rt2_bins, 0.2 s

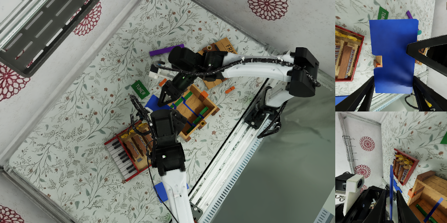R 342 -30 201, 18 85 -50, -1 -51 -86, 19. L 281 4 191, 25 -49 -84, -3 -87 49, 74. Camera 219 106 985, 11 -15 -98, -81 -59 0

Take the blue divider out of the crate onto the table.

0 126 110 136 128 128 128 200 128 128 128 128 128 128 71
